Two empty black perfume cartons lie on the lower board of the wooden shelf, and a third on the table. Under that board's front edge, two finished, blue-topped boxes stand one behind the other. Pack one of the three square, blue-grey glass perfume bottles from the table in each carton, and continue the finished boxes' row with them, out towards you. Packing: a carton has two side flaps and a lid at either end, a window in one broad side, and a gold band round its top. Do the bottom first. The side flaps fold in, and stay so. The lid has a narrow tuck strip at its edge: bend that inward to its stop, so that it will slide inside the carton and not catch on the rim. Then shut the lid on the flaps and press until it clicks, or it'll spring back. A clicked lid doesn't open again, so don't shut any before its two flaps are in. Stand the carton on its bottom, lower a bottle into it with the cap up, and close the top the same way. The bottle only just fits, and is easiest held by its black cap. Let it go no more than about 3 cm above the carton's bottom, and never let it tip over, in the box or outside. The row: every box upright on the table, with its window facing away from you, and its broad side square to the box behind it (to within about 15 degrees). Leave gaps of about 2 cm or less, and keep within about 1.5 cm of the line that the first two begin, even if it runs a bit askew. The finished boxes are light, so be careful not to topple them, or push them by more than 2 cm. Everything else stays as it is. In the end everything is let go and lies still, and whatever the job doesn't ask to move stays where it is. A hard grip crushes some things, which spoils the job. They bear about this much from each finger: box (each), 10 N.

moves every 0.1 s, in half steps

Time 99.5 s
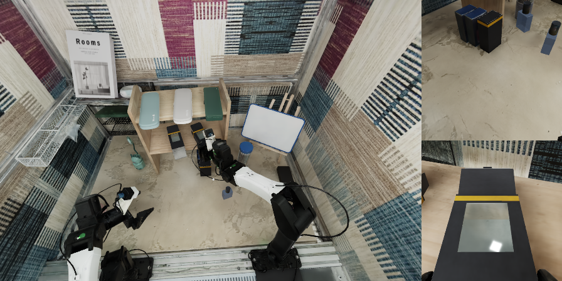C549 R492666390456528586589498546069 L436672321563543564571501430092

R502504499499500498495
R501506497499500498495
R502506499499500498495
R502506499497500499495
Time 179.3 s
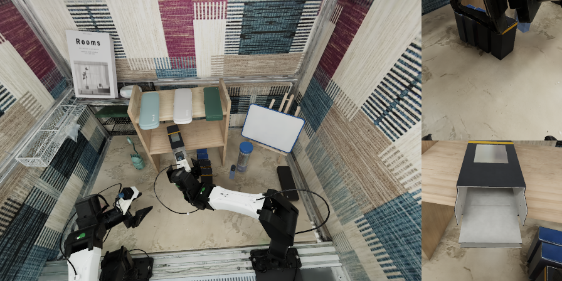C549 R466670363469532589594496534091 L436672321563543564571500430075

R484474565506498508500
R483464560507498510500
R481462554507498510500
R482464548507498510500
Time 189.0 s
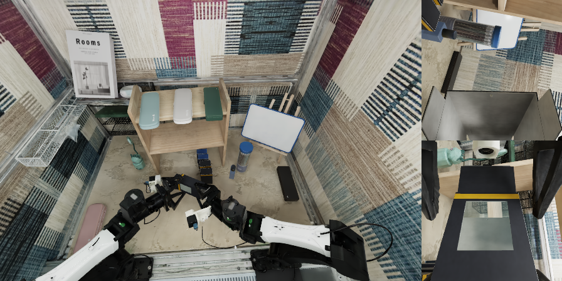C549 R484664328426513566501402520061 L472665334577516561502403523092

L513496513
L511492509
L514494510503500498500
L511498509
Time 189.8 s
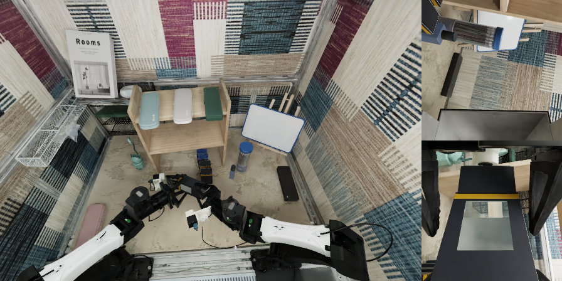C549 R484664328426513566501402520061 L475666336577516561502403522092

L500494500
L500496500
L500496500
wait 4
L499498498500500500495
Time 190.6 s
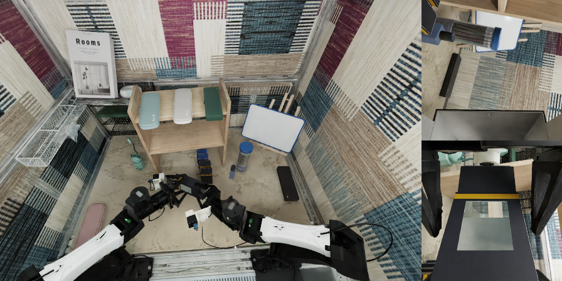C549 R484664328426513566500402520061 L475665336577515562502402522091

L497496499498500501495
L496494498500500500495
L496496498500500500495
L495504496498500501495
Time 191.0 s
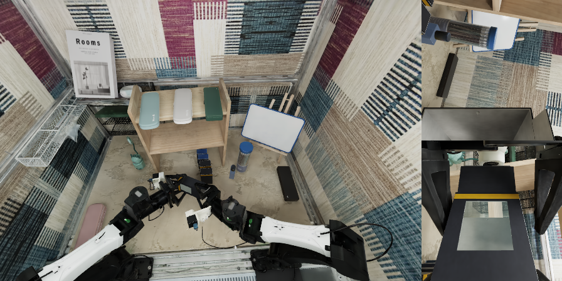C549 R484664328426513566500402520061 L475664336577514562501402520083

L496506498497500502495
L496508498497500502495
L496508498497500502495
L496508498497500502495
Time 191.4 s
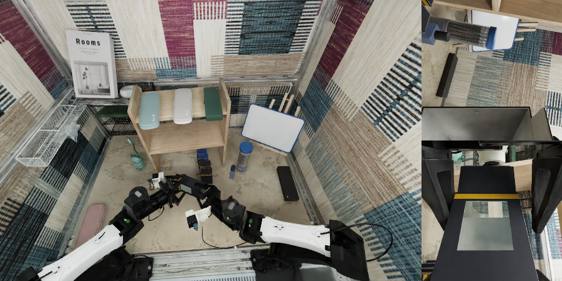C549 R484664328426513566500402520061 L475663336577514562501402520076

L496508498497500502495
L499508498497500502495
L500508500497500502495
L500506500498500501495
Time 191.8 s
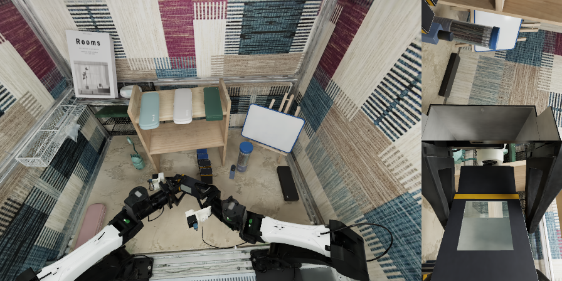C549 R484664328426513566500402520061 L475664336577515562502402522069

L500502500500500500495
L500500500500500500495
L500500500500500500495
L500498500500500500495
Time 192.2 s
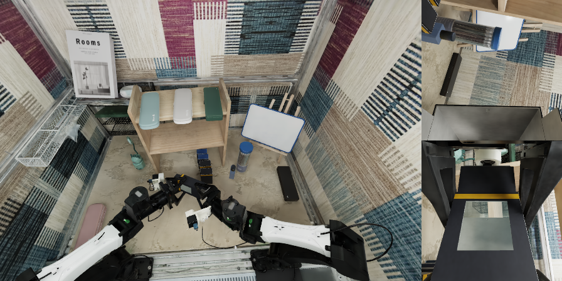C549 R484664328426513566501402520061 L475665336577516562502403522062

L500498500502500499495
L501496502
L501496502
L501496502
L501496502
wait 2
L501496502
L501496502
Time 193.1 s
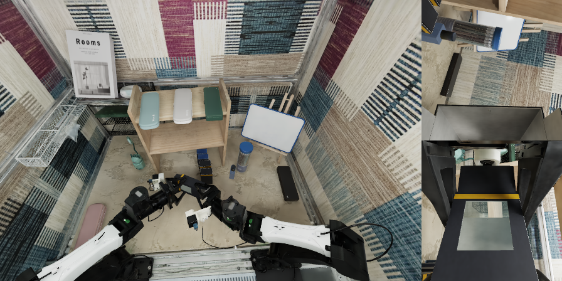C549 R484664328426513566501402520061 L475665336577516561502403523061

L500496500
hold
hold
R500500500500500500532
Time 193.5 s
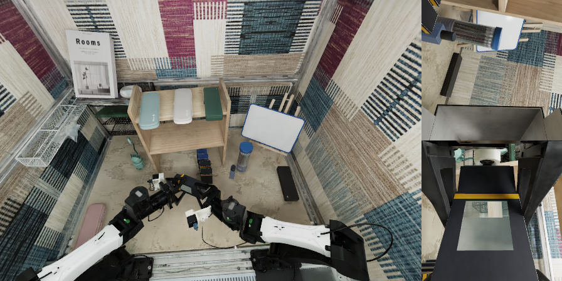C549 R484664328426513566501402520068 L475665336577516562502402522061

R500500500500500500532
R500500500500500500518
L499508498
L499510498
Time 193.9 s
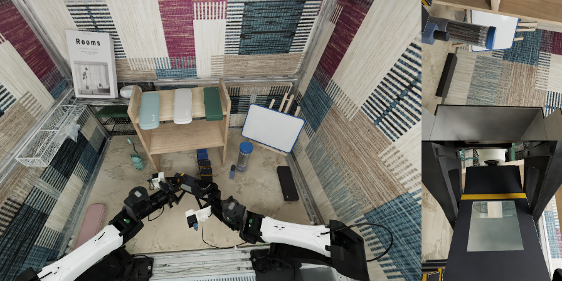C549 R484664328426513566501402520092 L475663336577513562501402520061

L499510498
R511500495501500502500 L499510498
R524498489502498503500 L499510498
R522498490 L499510498
R522492490502498506500 L499508498
R520496491 L499506498
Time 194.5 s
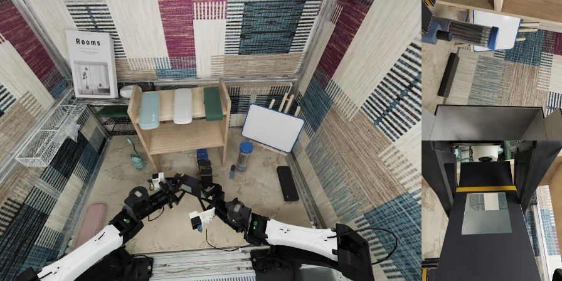C549 R488663326426511566503402519092 L475664336577515562502402521061

R522504490502500503500 L499504498
R515502494
R513504494
R513498494501500502500
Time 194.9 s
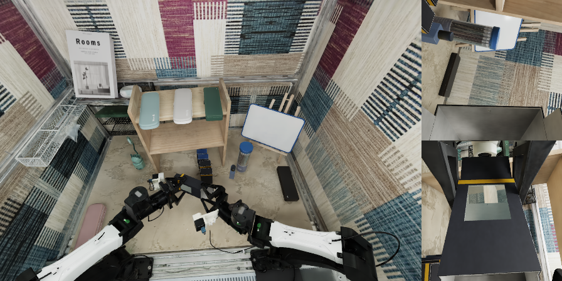C549 R490663325425509566505402519092 L475664336577515562502402522061

R517496493502500503500
R517498493
R513504494501500502500
R508506497
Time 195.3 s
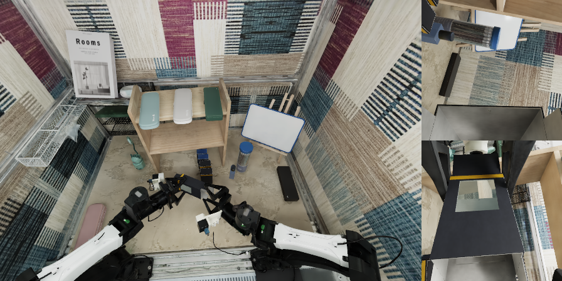C549 R493662324425506566507402518092 L475665336577515562502402522061

R503508498
hold
hold
hold
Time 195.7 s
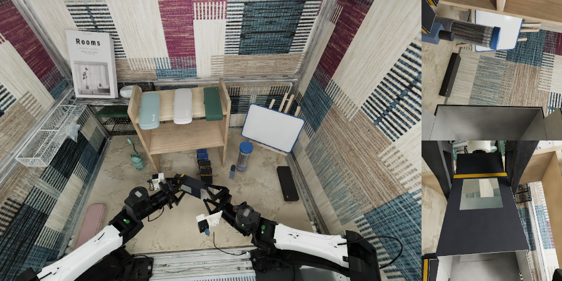C549 R493663324425507566507402518092 L475665336577515562502402522061

R502500499500500500460
R502500499500500500460
R502500499500500500460
R500500500500500500478
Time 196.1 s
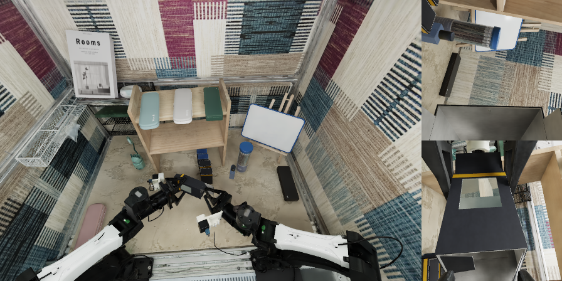C549 R493662324425506566507402518039 L475665336577515562502402522061

R500502500499500498488
hold
hold
hold
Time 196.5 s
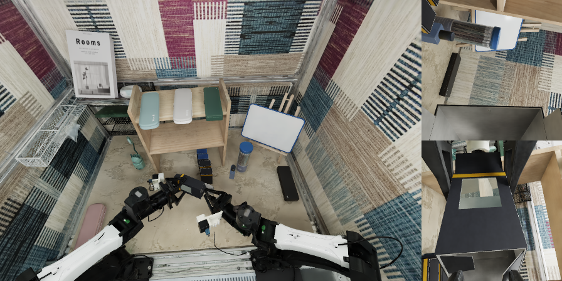C549 R493662324425507566507402518032 L475665336577515562502402522061

hold
R492502503
R485500506499500498500
R478498510499500496500
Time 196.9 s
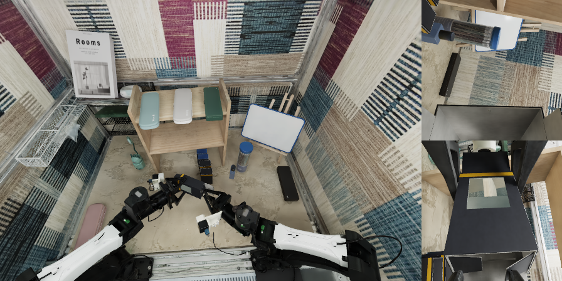C549 R493665324426510566504402519032 L475665336577515562502402522061

R474490511
R480476509
R485472506
R504468488505496511500
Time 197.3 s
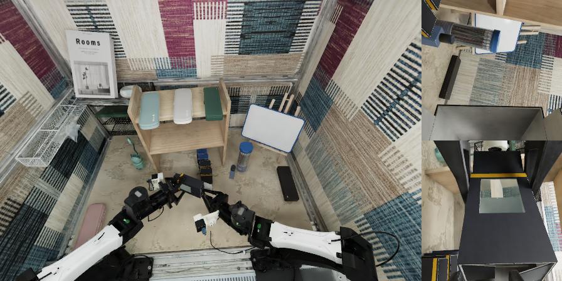C549 R491666325426512566502402520032 L474665336576515563502402522061

R520466472506494515500
R538466460507492522500
R550476456509492523500
R542492435507476522500
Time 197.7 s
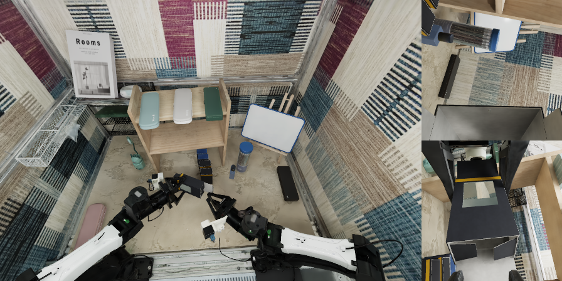C549 R497662319422501563511402516032 L474664336577515562501402522061

R532500412510458522500
R530482434517446518500 L510490490499528496500
R531466467526442509500 L520480479499556491500
R538466520527458496500 L519476485499570488500
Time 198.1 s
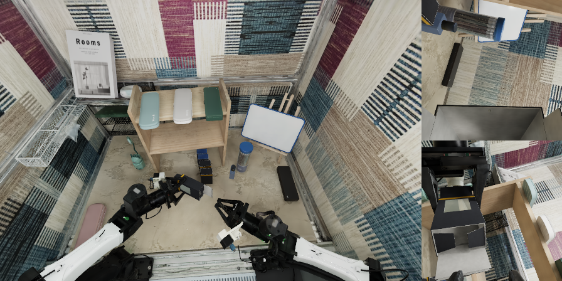C549 R506657314414486548521403510032 L474666336584516552503403525061

R538480537523464484500 L521462485504576485500
R513482505515464487500 L520454491509570484500
R493480478512466492500 L514456500509562484500
R479478459510468500500 L511462498509544489500
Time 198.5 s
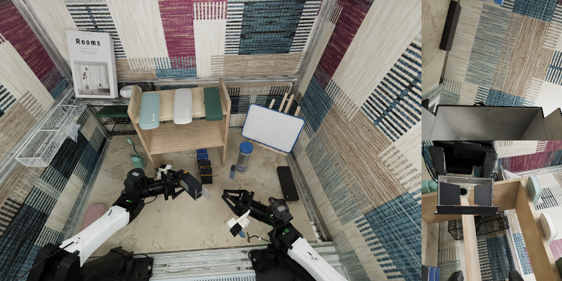C549 R510658320409490540514401508032 L476664338596511526504404528061

R488476472511482502500 L507470493510528493500
R495476486509490503500 L505476487509518496500
R497478492507494503500 L503478493509510496500
R499478498507498503500 L503480501508504497500
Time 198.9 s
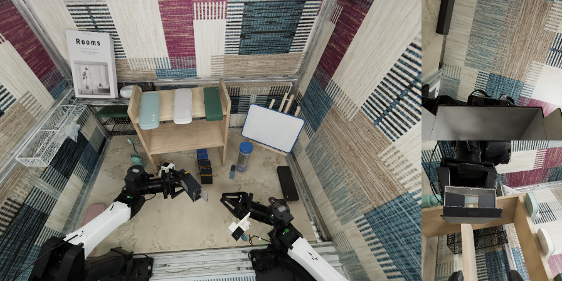C549 R509656317406489533514401506032 L477662336598508517504403526061

R501484502 L501482504506502498500
R502494506 L500488507
R502502506 L499494506
R501502504 L499502503
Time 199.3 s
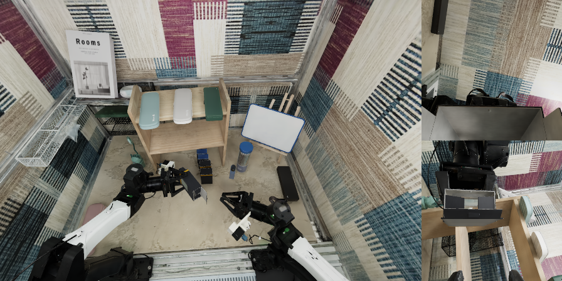C549 R509654316406488532515401504032 L477660337598507516503403523061

L499506503
L499504503
R502502503 L499504503
hold
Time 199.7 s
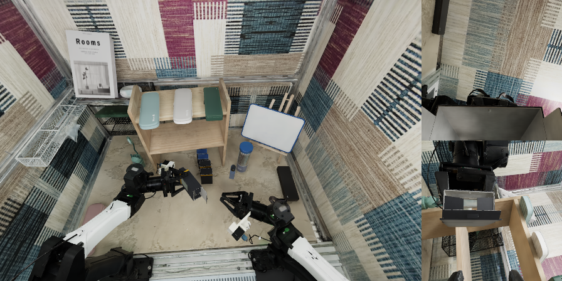C549 R509655316406488532514401504032 L477660337598507516503403523061

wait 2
R483504485497488499495
R465506470496472498495
R451500461495466496495
R444492454495462496495
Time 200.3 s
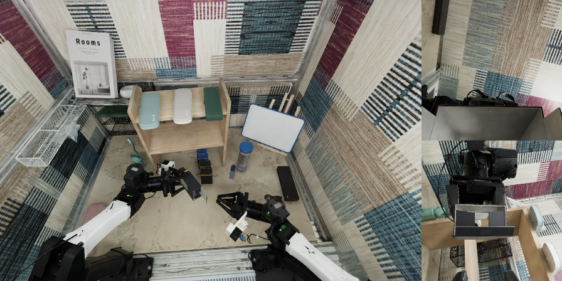C549 R504656314403492524511401509025 L477660337598507516503403523061

R443482452496464498500
R445482458496468498500
R453492481492478496500
R462498502491486494500
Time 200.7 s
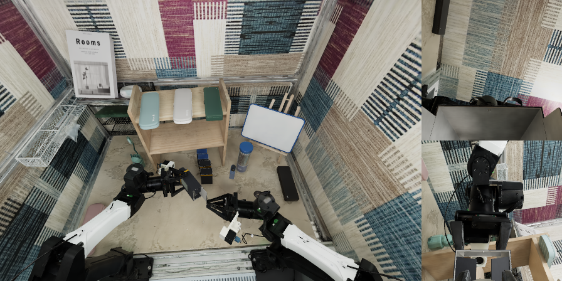C549 R495655310401495511506401514023 L477660337598507516503403523061

R479500515492496496500
R487500516
R494502516496500498500
R498498518497502499500
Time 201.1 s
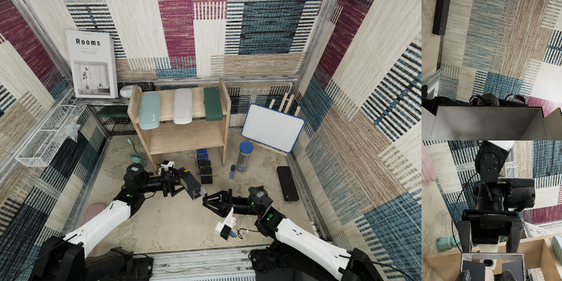C549 R492657313400499510503402517023 L477660337598507517503403523061

R499496523497504499500
R499500527496506498500 L502500496
R500500522496504498500 L504500492
R501500516 L504500492
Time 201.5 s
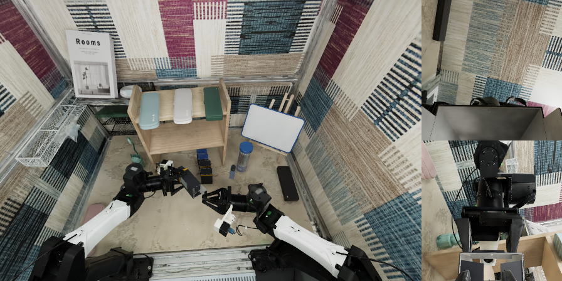C549 R491657315400500510502402518023 L476660339598508520503403523061

R505496494499500503500 L505500489500506500500
R507494475503496505500 L505500489500506500500
R523492463507498510500 L505500489500506500500
R536498453508500512500 L504500492
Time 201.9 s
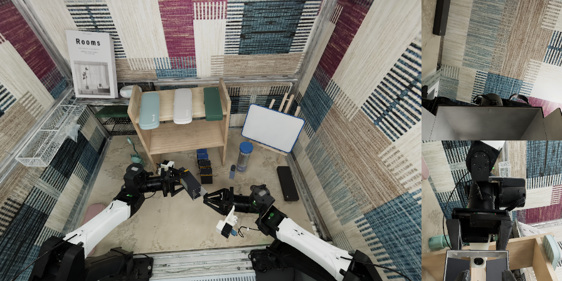C549 R494653313401496510506401514023 L477660337598508516504403523061

R551514479507510510500
R556520508505520507500 L497500507
R542524522499518503500 L496500508
R528530534493518497500 L496500508
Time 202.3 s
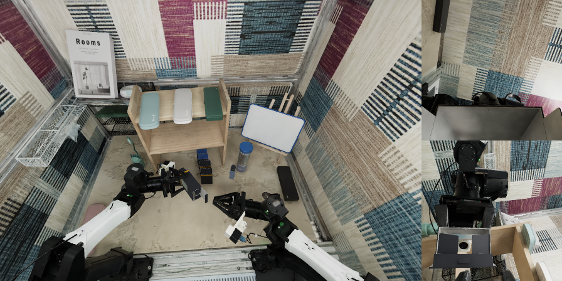C549 R502652312402489518513401506023 L477660336599508515504403523061

R517534535489514495500 L497500507
R516534538489514495500 L497500507
R509534528489510495500 L499500506
R500530522488504493500 L498500504
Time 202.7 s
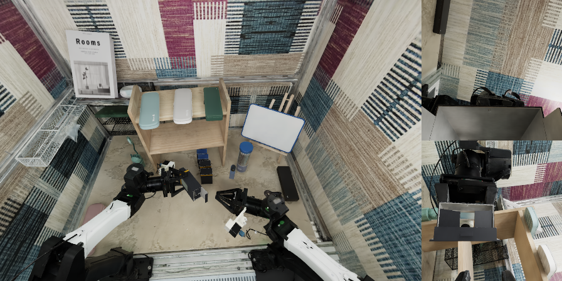C549 R504653318404491525512401507023 L477660337598508516504403523061

R491526516488500493500
R490522517488500493500
R489514515489498495500
R490502514493498497500
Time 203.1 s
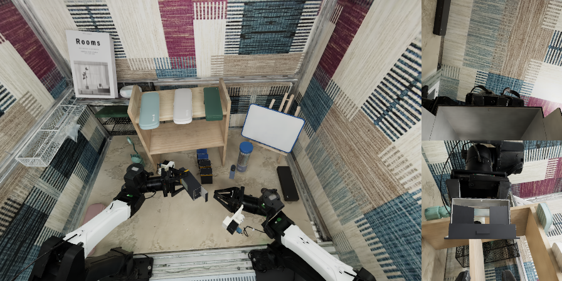C549 R502657320403495526508401512023 L477660337598508517504403523061

R490502514493498497500
R489502512493498497500
R493502507
hold
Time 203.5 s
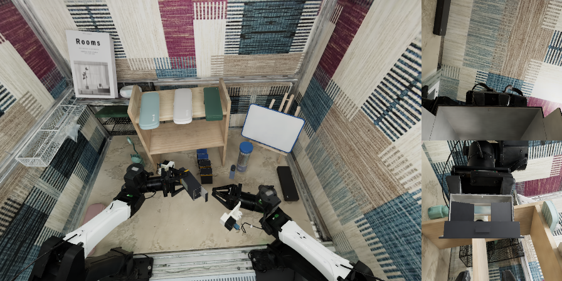C549 R500657323403498526506401515023 L477660337598508517504403523061

hold
hold
hold
hold
R490496490497496502495
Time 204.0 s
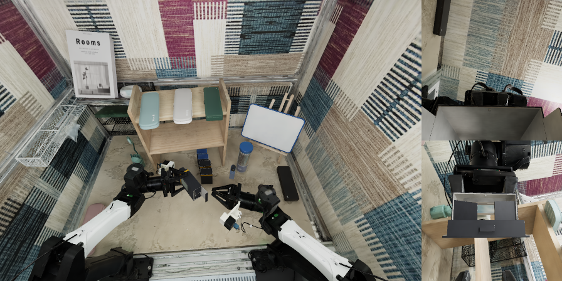C549 R500658323403498526506401516022 L477660337598508517504403523061

R480492482496494501495
R471490476496490501495
R466490475497488499495
R468498478496488498495
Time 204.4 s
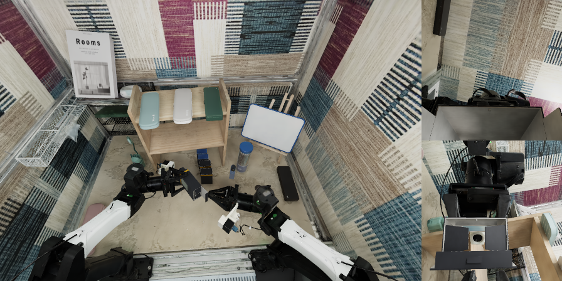C549 R496655319402497520507401516014 L477660337598508517504403523061

R468502478495488496495
R467504484495488496495
R467502487495490496500
R467502494494492495500
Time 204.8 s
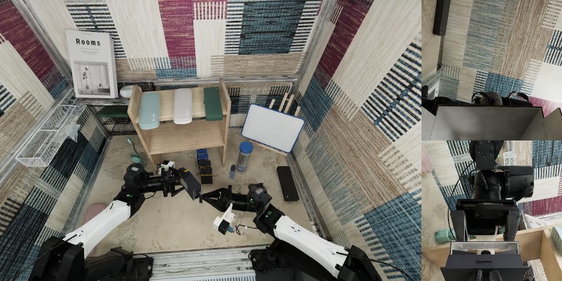C549 R491656317401500513503402519006 L477660337598508517504403523061

R466500497495492496500
R469502504494494495500
R471506508494496495500
R482506512495500496500
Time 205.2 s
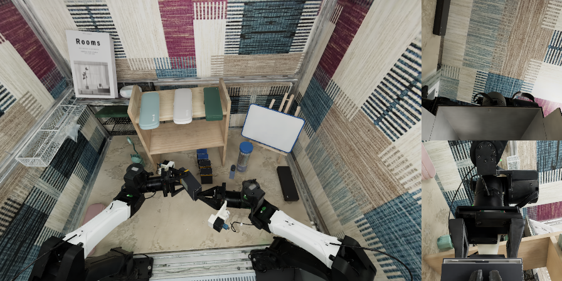C549 R486655318401502510500402521006 L477660337598508517504403523061

R490508517495502496500
R495510521497504495500
R499510527497506495500
R500510522497506495500
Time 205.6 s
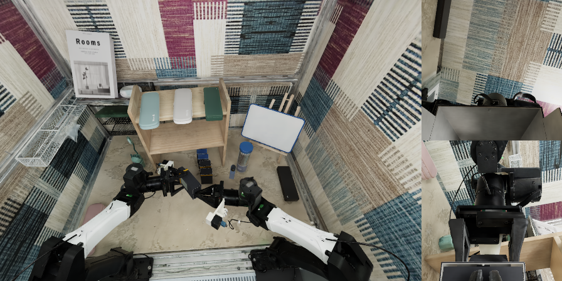C549 R485656320401503510499403523006 L476660338598508519503403523061

R500510517498506497500 L502500496
R500510514498506497500 L503500493
R500510514498506497500 L503500493
R504506499499504498500 L503500493
R509504484501502502500 L503500493
R524500471505502504500 L503500493
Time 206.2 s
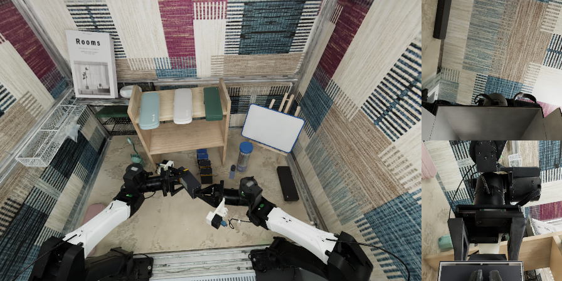C549 R486655320401502511500402522006 L476660338598508518503403523061

R541502460507504507500 L504500495
R556510469507508507500
R559518484506512505500 L497502507
R554524497505514504500 L497502509
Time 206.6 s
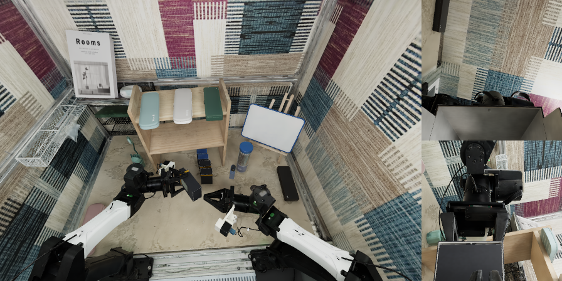C549 R494653316401495516507401515006 L477660336599507515504403523061

R534526501502510499500 L497502509
R527526501500508500500 L497502509
R524524500500508500500 L497502509
R527528504500510500500 L497502507
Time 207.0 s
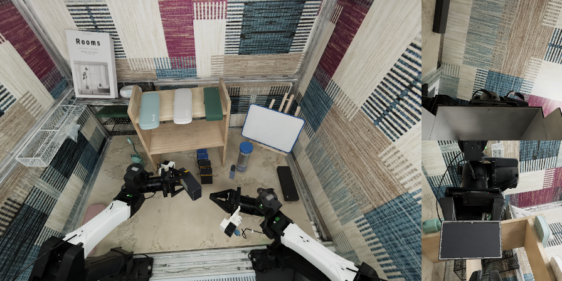C549 R499654317402493521510401513006 L477660337598508516504403523061

R524522500500508500500 L499500506
R521520503500508500500
R521522503500508500500
R521526503499508498500
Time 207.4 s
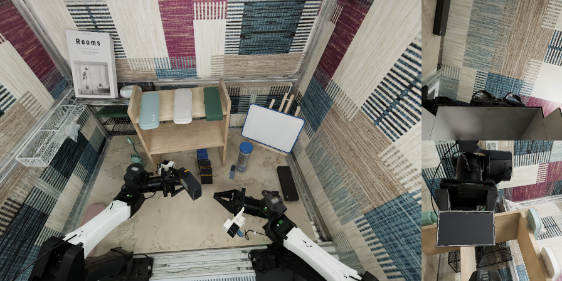C549 R502653317404490525512401510006 L477660337598508517504403523061

R518526502499506498500
R513524501
R506528498
R502526496
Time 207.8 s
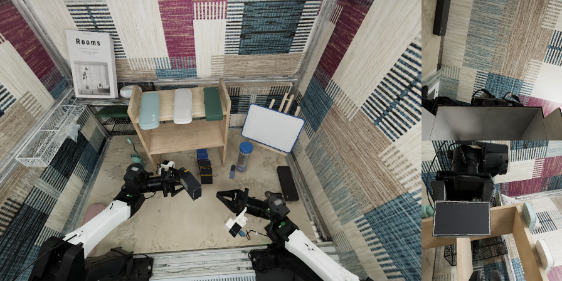C549 R505652318405489528514401508006 L477660337598508517504403523061

R501524494
R501524494
R501524494
R501520494
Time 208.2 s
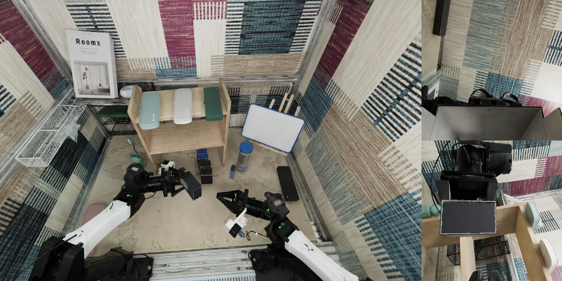C549 R505654318404490528513401509006 L477660337598508517504403523061

R501512497
R501506497
hold
hold
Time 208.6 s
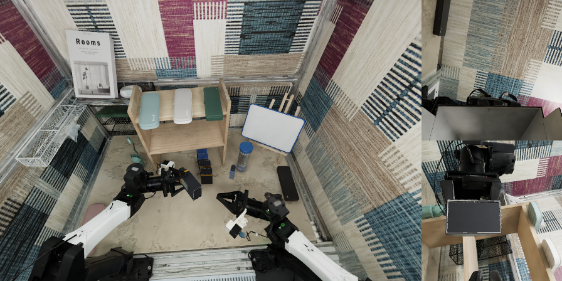C549 R505655317404491528512401509006 L477660337598508517504403523061

hold
hold
R514524527466520504538
R529546553433540505538
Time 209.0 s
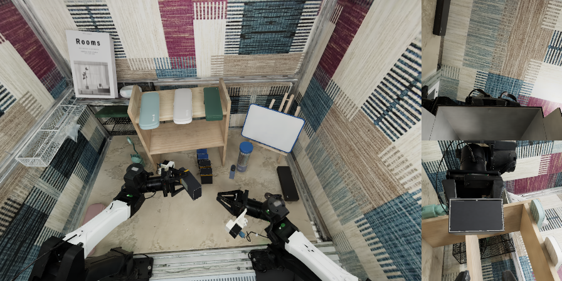C549 R506657318405492531513402515033 L477660337598508517504403523061

R541554567410552511520 L510522493530506511500
R546554575400556513500 L519544489557512524500
R550550577400562520500 L528558484585518532500
R553540578405566524500 L531566481598522537500
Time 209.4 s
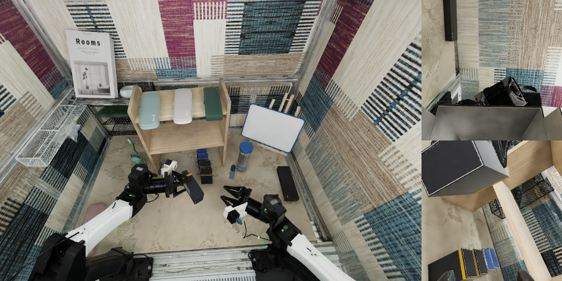C549 R512667328416509554526419553044 L480665335598513513514401497061

R555530576411572529500 L532562483608526537500
R554530575415574532500 L529558485614530536500
R555530576420578535500 L529558485616534535500
R555528576427582538500 L528560484615538533500
